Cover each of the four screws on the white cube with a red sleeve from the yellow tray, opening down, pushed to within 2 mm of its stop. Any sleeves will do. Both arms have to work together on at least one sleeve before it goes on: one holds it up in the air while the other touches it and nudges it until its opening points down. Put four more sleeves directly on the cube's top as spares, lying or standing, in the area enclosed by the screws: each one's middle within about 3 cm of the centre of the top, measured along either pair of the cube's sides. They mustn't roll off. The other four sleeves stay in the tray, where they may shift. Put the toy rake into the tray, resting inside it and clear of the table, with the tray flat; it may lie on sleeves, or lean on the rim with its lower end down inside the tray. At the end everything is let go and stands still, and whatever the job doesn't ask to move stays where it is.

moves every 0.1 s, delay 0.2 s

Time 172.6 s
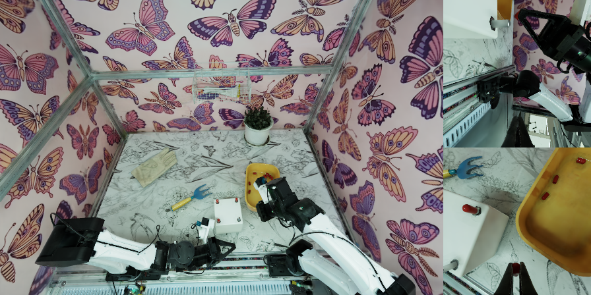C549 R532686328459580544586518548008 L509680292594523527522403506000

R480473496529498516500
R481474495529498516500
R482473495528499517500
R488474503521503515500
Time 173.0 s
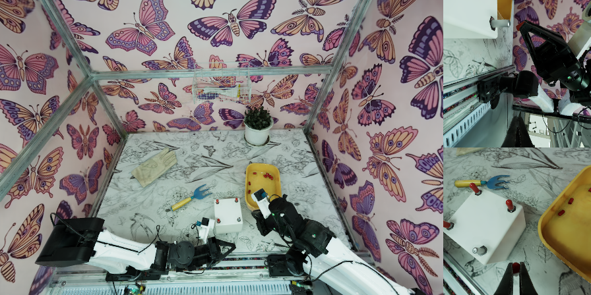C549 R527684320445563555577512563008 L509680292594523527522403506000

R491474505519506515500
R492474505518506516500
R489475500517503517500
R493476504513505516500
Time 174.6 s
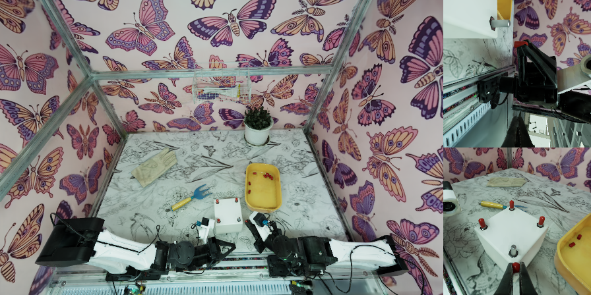C549 R521683313433534566570497572008 L509680292594523527522403506000

R496485503500503511500
R497488502500502508500
R497491501500501506500
R498495500500500503500
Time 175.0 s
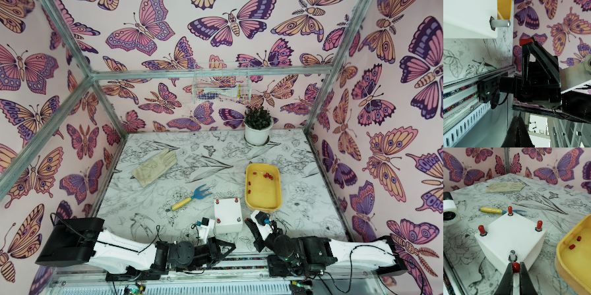C549 R520680314433529568572502569008 L509680292594523527522403506000

R499498499
hold
hold
hold
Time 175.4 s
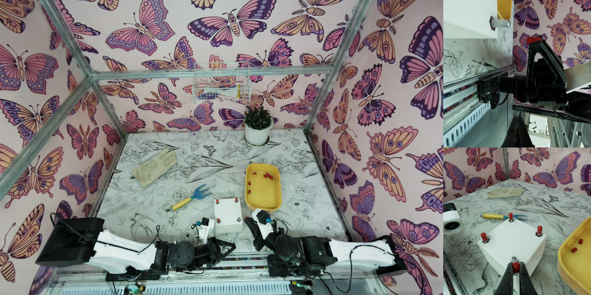C549 R520678314432526568572505569008 L509680292594523527522403506000

hold
hold
hold
R500502500
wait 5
R496500504
R492499507500500498500
R489497508
R488495504
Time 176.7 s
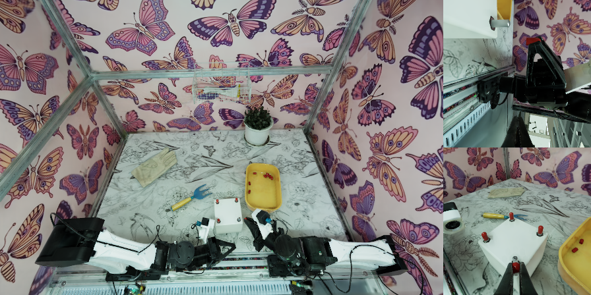C549 R520679315434528569573504568008 L509680292594523527522403506000

R487492502501496502500
R488491502501496504500
R488493504501497503500
R489495503501497503500
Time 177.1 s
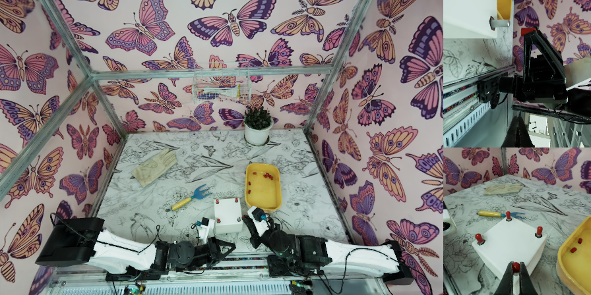C549 R518680317435530569573503568008 L509680292594523527522403506000

R490497501501497502500
R492498500501497502500
R494497500501498502500
R496497500501499502500
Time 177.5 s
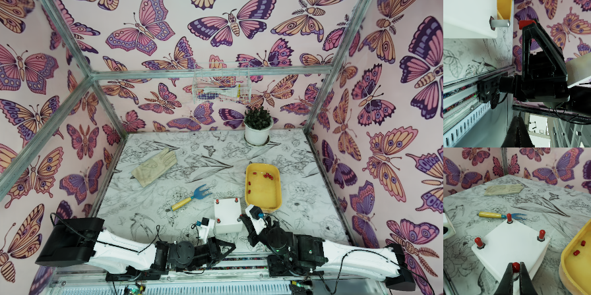C549 R516680318434530568573503569008 L509680292594523527522403506000

R496496500
R497496500
R497496501
R498496501
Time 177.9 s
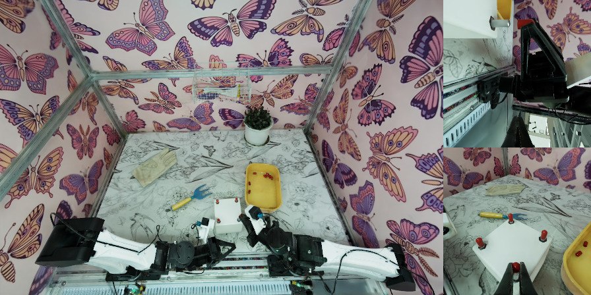C549 R515680318433530568572504569008 L509680292594523527522403506000

R498496500
R498498500
hold
hold
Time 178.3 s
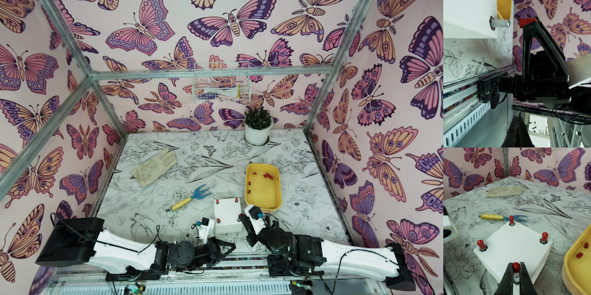C549 R515679318433529568572504569008 L509680292594523527522403506000

hold
hold
hold
R500500499
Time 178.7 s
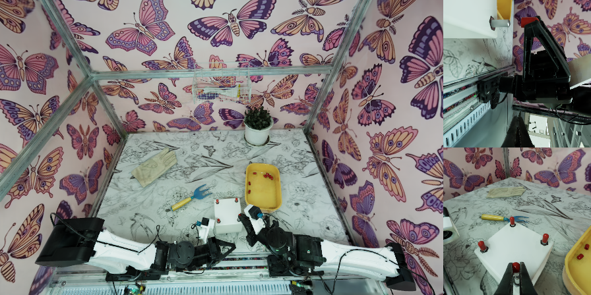C549 R514679318433528568572504569008 L509680292594523527522403506000

hold
R500501499
R500502499
R500505500500500497500
R500508500499500496500
R500508500499500496500
R500508499499500496500
R500509498499500495500
R500509499499500495500
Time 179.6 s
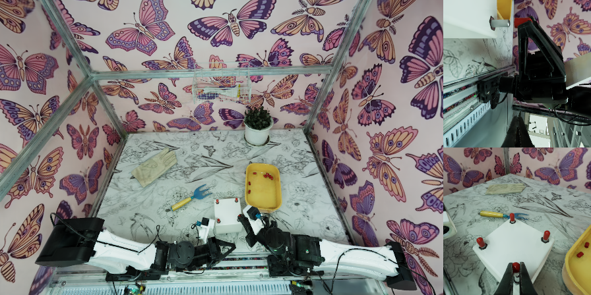C549 R514681318434531568572502569008 L509680292594523527522403506000

R500508500500500495500
R501505500
R501505499
R501505499
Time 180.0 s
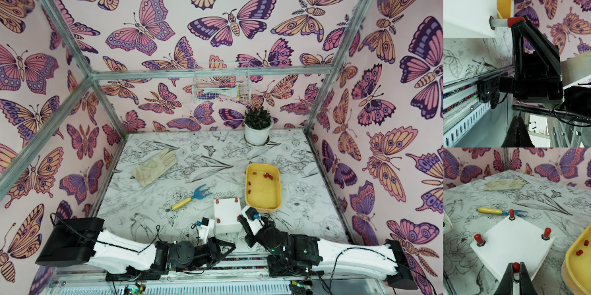C549 R514683318435533568572500569008 L509680292594523527522403506000

R501505499
R501505499
R502505499
R502505499
R502505499
R501505499
R501505499
R501504499
R501506499
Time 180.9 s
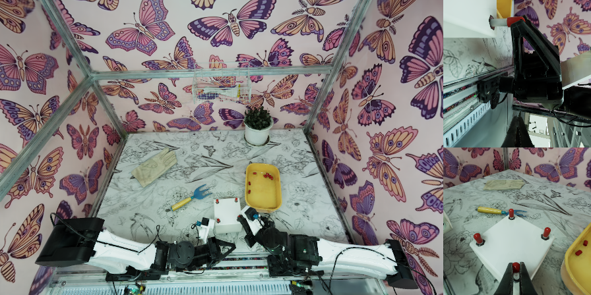C549 R514683318435533568572499569008 L509680292594523527522403506000

R500506499499500497500
R499503500
hold
R499498500
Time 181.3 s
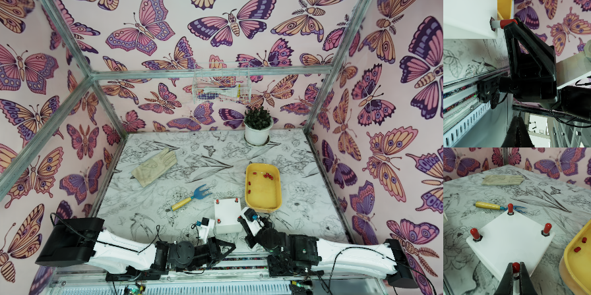C549 R515686318437537568572496569008 L509680292594523527522403506000

R499498500
R499498500
R499498500
R499498500
R499498500
R499498500
R499498500
R499498500
R499498500
R499498500
R499498500
R499498500
R499498500
R500498500
R500498500
R500498500
R500498500
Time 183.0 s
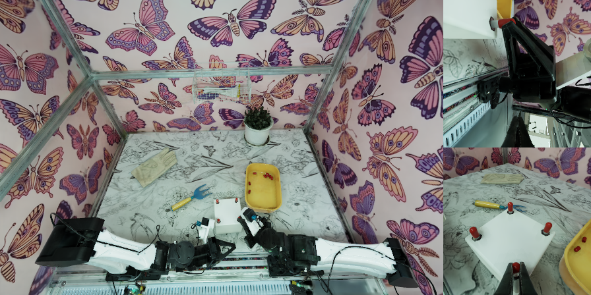C549 R514686318437537568572496569008 L509680292594523527522403506000

R500498500
R500498500
R500498500
R500498500
R500498500
R499500500
R499503500499500499500
R499504500499500498500
R499506500499500497500
R499506500500500497500
R500506500
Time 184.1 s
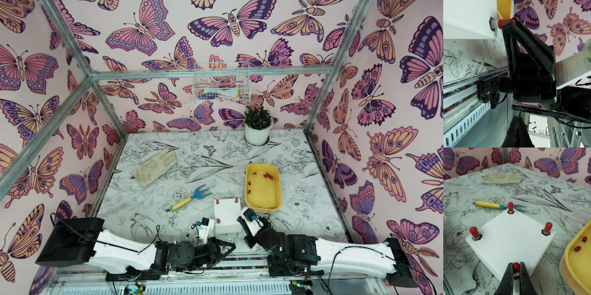C549 R514686318437538568572496569008 L509680292594523527522403506000

R500506500
R500506500
R500506500
R501506500
R501505500
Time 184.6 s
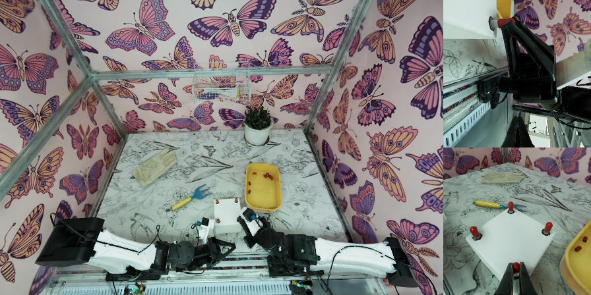C549 R514686318437538568572496569008 L509680292594523527522403506000

R501506500
R501506500
R502505500
R502505499
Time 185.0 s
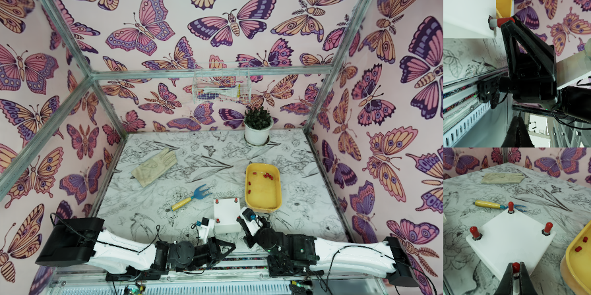C549 R514686318437538568572496569008 L509680292594523527522403506000

R502505499
R502505499
R502505500
R502505500
R502505500
R502505499
R502505499
R502506500499500497500
R503508499499500496500
R503509499499499495500
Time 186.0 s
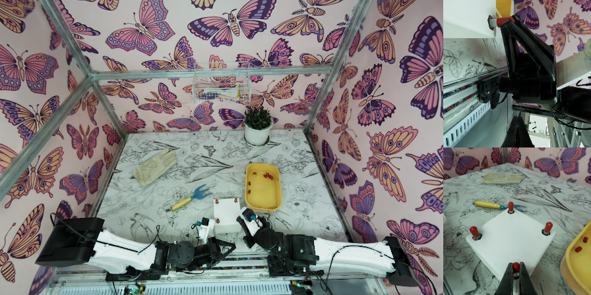C549 R514686318437537568572496569008 L509680292594523527522403506000

R503510499499500495500
R503509499499499495500
R503509500499500495500
R503509499499500495500
R503509500499500495500
R503509500499500495500
R503509499499500496500
R503508500499500496500
R503508499499500496500
R503508499499499496500
R503510500499500495500
R504511500499500494500
R504512499499500493500
R505513499499500493500
R505513499499500493500
R505513499499500493500
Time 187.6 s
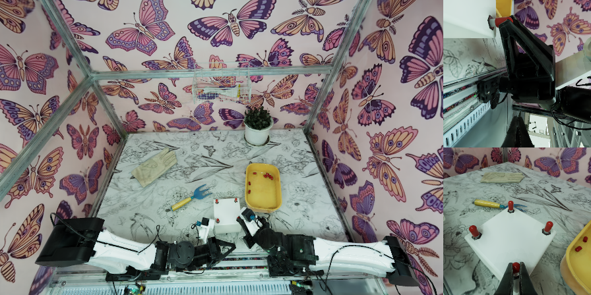C549 R514686318437538568572496569008 L509680292594523526522403506000

R505512499499500493500
R504512499498500494500
R504512499498499494500
R504512499498499494500
R505511499499500494500
R504511498499499494500
R505506498499499497500
R506500499500500500500
R505500499500500500514
R504500500500500500511
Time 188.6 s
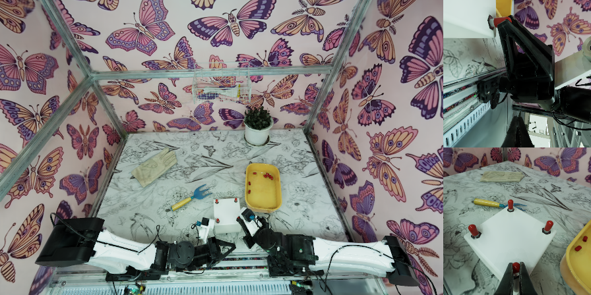C549 R514687318437539568572495569008 L509680292594523526522403506000

R501497501500500501506
R498493500500500503500
R499484499501499507500
R500476498501499510500
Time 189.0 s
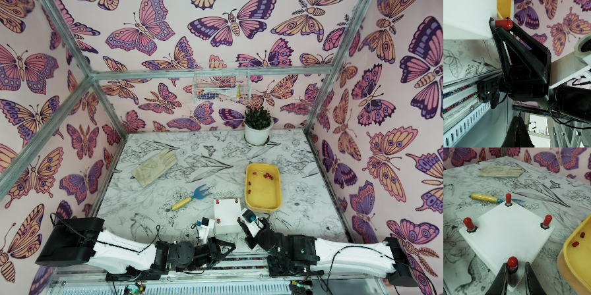C549 R516689318439541568572493569020 L509680292594523526522403506000

R504467498501500509500
R506457499501501508500
R510451508499502502506
R513446517498503499506
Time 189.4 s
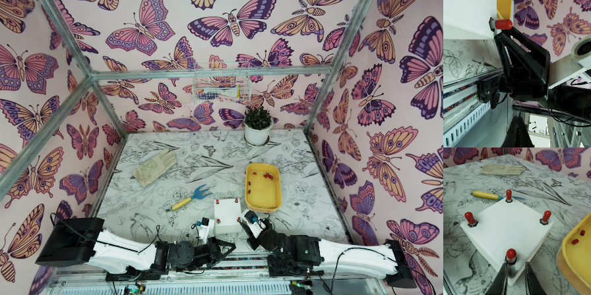C549 R519689316439544566570491570020 L509680292594523526522403506000

R517455527497502494500
R516469529495497490500
R513481528494491488500
R507483527494486488500
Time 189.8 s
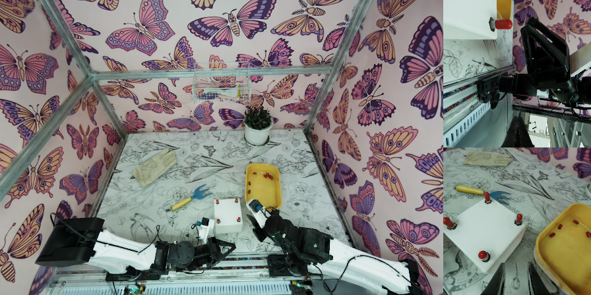C549 R528683324453558567576487564025 L509680292594523526522403506000

R502482528496481490500
R501481532498480491500
R503481537500479492500
R505483540501478492500
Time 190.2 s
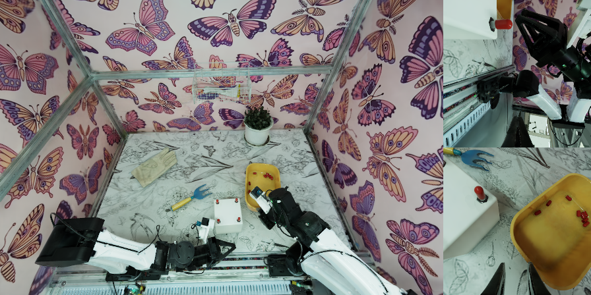C549 R537689331466580549569486571025 L509680292594523526522403506000

R507485544501478493500
R509488546501478493500
R510490547501478494500
R510489546502479495500
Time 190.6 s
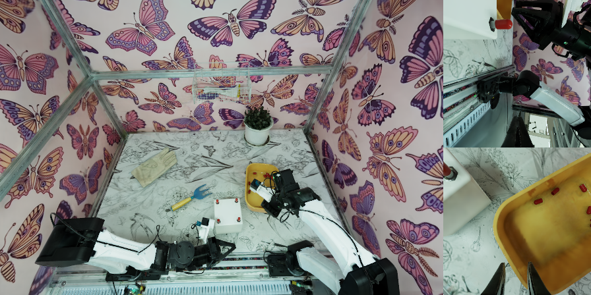C549 R543694338470591527556494583025 L509680292594523526522403506000

R508488541504483497500
R507488537505485498500
R506488534506488499500
R506489533506490500500
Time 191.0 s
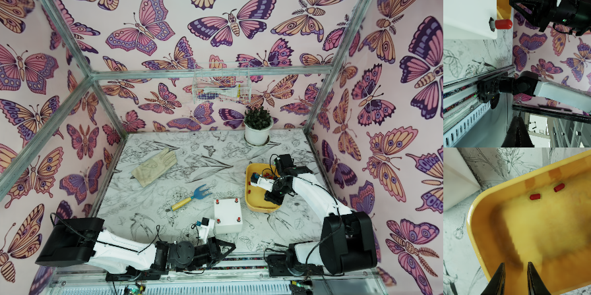C549 R547696345472595512541500591025 L509680292594523526522403506000

R505489532506492501500
R504488530507493501500
R502487529508495501500
R502487529508496501500
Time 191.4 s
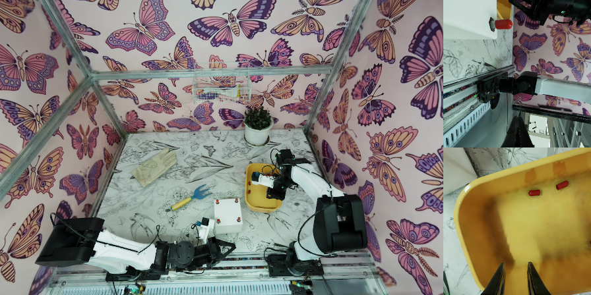C549 R549698348473596504533505594025 L509680292594523526522403506000

R503488529507496501500
R504489530507496501500
R503490529508497501500
R502489526509498501500
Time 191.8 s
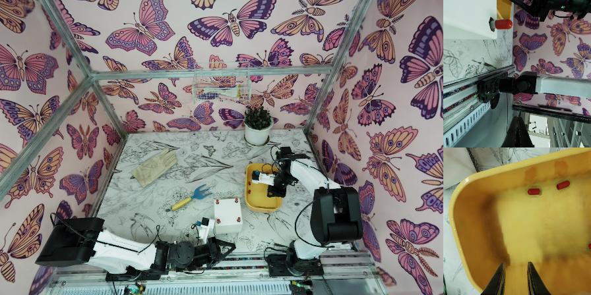C549 R550698350474596500528508596025 L509680292594523526522403506000

R501487524510499501500
R500487524510500501500
R500487525510501501500
R500486526510501501500
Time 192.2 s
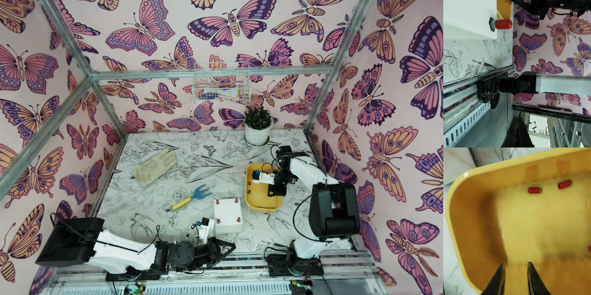C549 R551699350474596498526509596025 L509680292594523526522403506000

R500489523509501501500
R500494515507501501500
R500498507504500501500
R499500503
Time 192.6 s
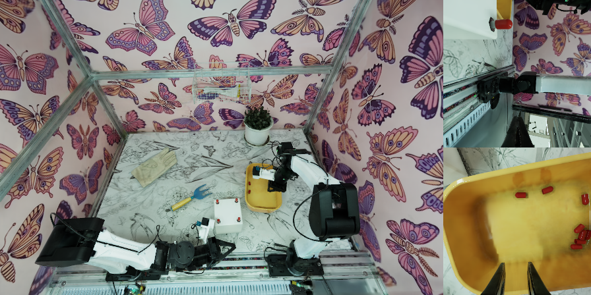C549 R551696356473596505527502596025 L509680292594523526522403506000

hold
hold
hold
R500500498
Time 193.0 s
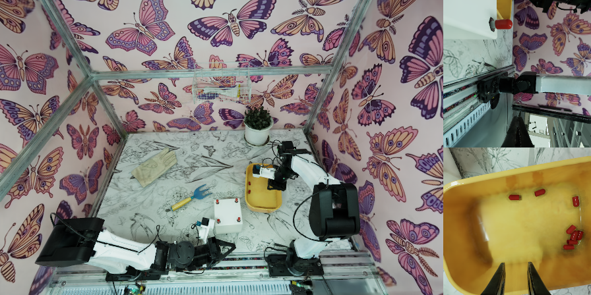C549 R551695357473596507527500596025 L509680292594523526522403506000

R500500497
R500500498
R500501498
R500501498
R500500498
R500500498
hold
R500500498
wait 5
R491494490498502498495
R481489480496504497495
R475485473495506496494
R474484469494508494494
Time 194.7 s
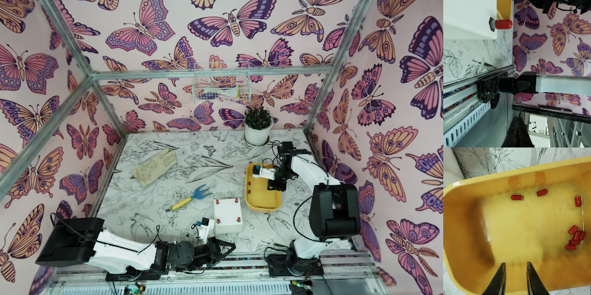C549 R550695356472596506527501596022 L509680292594523526522403506000

R477486468493511492494
R479488469493512492494
R479488470494513491495
R480486471495514491495
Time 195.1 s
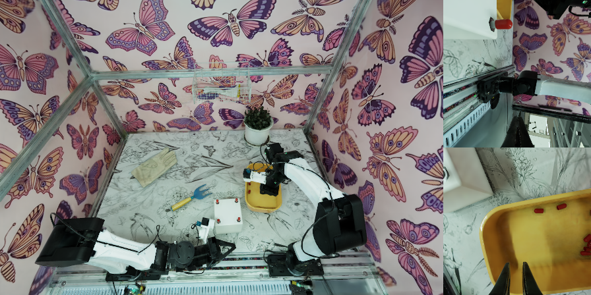C549 R538688345476597502529505596013 L509680292594523526522403506000

R480485474496514491500
R479483475498515491495
R477481478500515491495
R477481478501515491500
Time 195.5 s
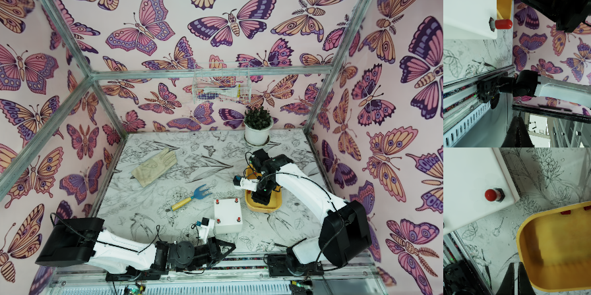C549 R531686335483598498534508594004 L509680292594523526522403506000

R478483480502515492500
R481486483502515492500
R483489487503514493500
R486491491503513494507
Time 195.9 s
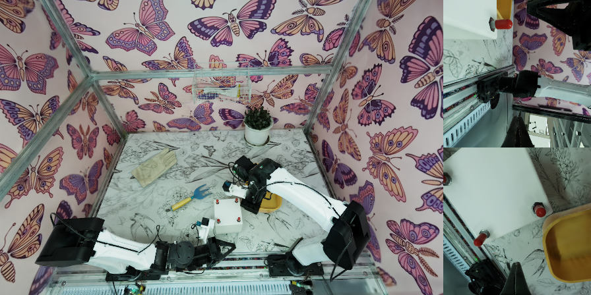C549 R522681324490599497542507590000 L509680292594523526522403506000

R490494497503511495500
R491498499503509495500
R491500500503507496500
R490501501504506497500
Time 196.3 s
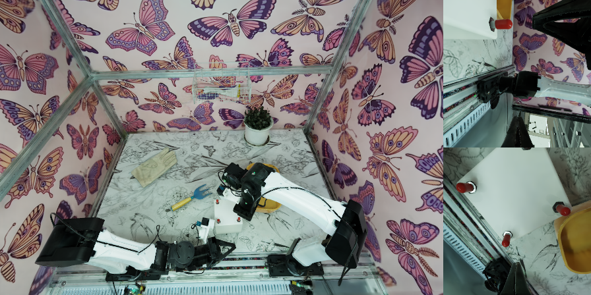C549 R518679319494600497549505587000 L509680292594523526522403506000

R490500502504505497500
R490501503504505497500
R490501504504505498500
R492502506504504498500
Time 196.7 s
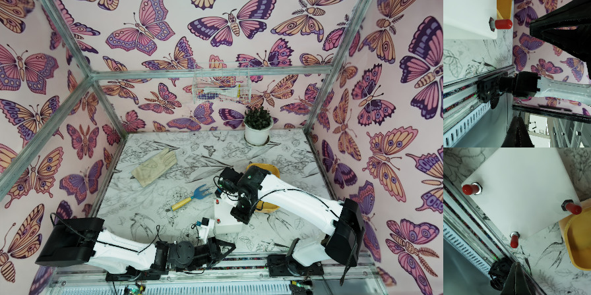C549 R517680316496600497551504586000 L509680292594523526522403506000

R493503507504503499500
R494503508504503499500
R494502508504502499500
R494502508504502499500
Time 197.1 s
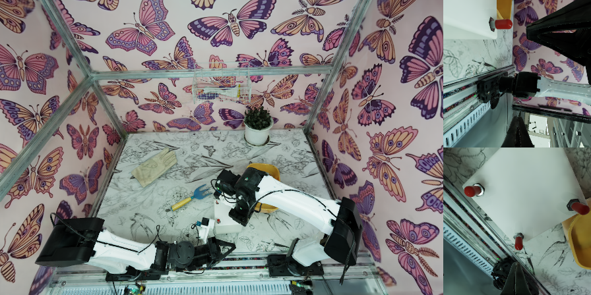C549 R516680316497600497553504585000 L509680292594523526522403506000

R495502508504501499500
R495502508504501499500
R495502508504501499500
R495502507503501499500
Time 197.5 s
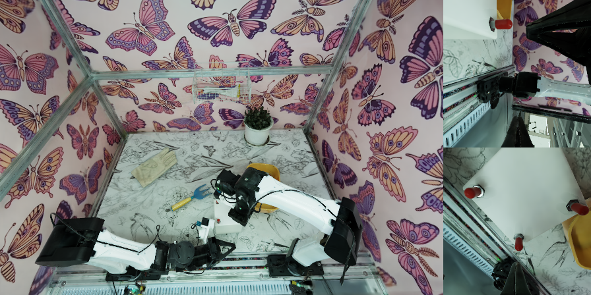C549 R516680316497600498554503584000 L509680292594523526522403506000

R496500505
R497498503
R498497502
R498497501
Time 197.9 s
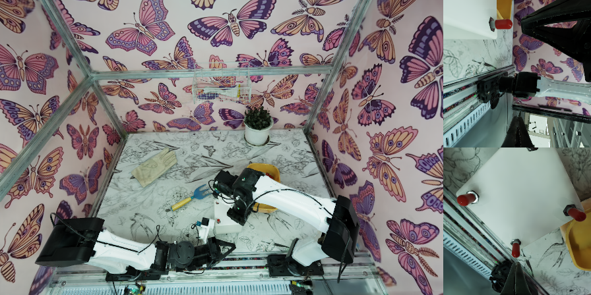C549 R515681317499600500554501584000 L509680292594523526522403506000

hold
hold
hold
hold
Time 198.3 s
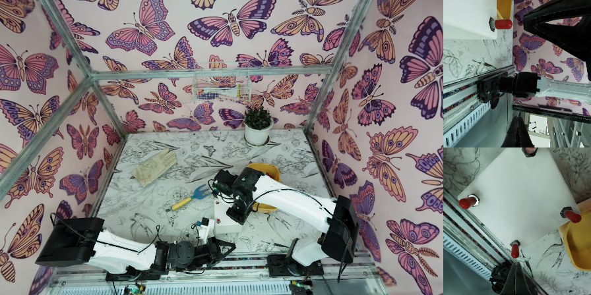C549 R514681318498600501554500584000 L509680292594523526522403506000

hold
R500504499
R500507499
R500508498
R501511497
R503513496
R504514496
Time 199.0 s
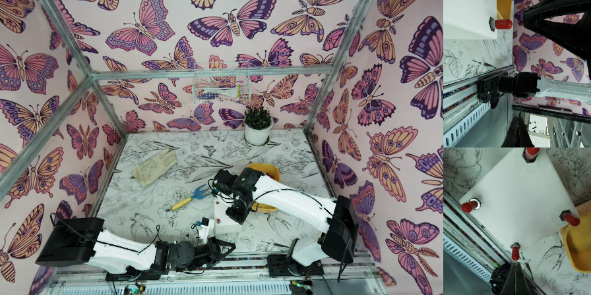C549 R513681318497600502554500584000 L509680292594523526522403506000

R504513497
R504512497
R504511497
R504509497
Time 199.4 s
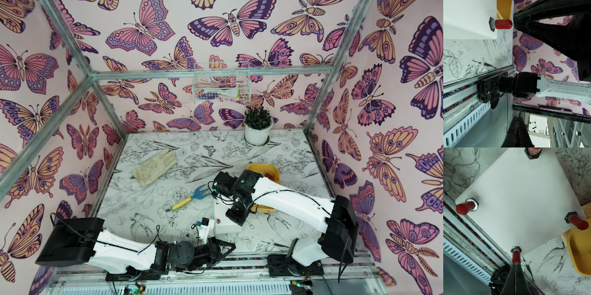C549 R514684318497600501554500584000 L509680292594523526522403506000

R504507497
R505506497
R505506496
R505506497
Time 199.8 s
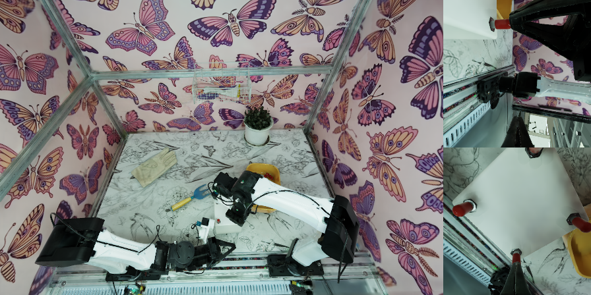C549 R514684318497600502554500584000 L509680292594523526522403506000

R504506497
R504506497
R504506497
R504506497
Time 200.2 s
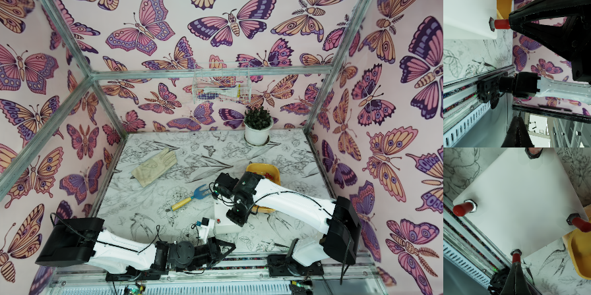C549 R514685318496600502554500584000 L509680292594523526522403506000

R504506497
R504506497
R504506497
R505507497
R506509496
R507510495498500498500
R507511495498500497500
R507511495497500496500
R507511495497500495500
R507511495497500495500
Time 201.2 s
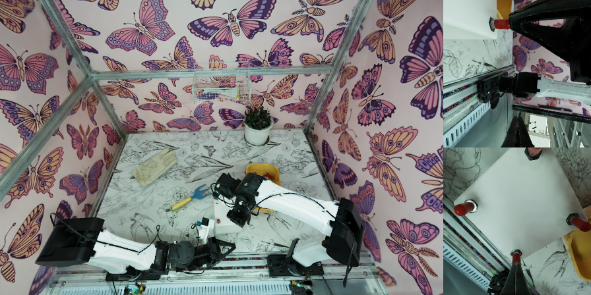C549 R514685318493600504554500584000 L509680292594523526522403506000

R507511495497500495500
R507511495496500495500
R507511495496500495500
R507511495496500495500
R507511495497500495500
R507511495497500495500
R507511495497500495500
R506506496496500495500
R504500497496500495500
R505492501496499495514
R507484504497499496510
R517483514498497499521
R525484524499494503514
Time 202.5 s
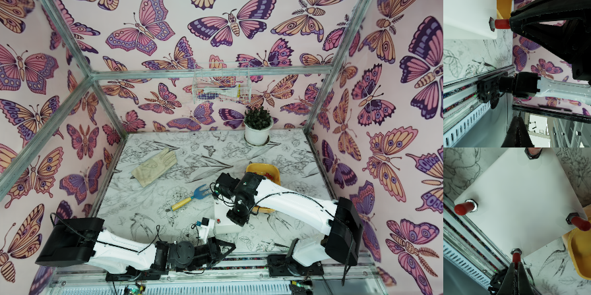C549 R514684318496600502554500584012 L509680292594523526522403506000

R523488522499493504508
R522492522500490506500
R522498522500487507500
R526503526500487508500
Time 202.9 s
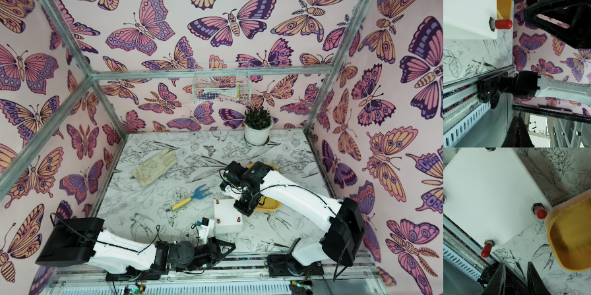C549 R522681326495600501554501584025 L509680292594523526522403506000

R527509529502487508500
R524510529503485509500
R522511530504484510500
R521511531505484510500
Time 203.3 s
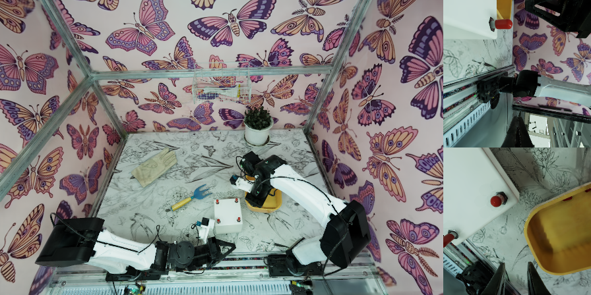C549 R532685334490600500550505587025 L509680292594523526522403506000

R521514532505484509500
R520516531505485509500
R512511522504487507500
R510509520504488507500
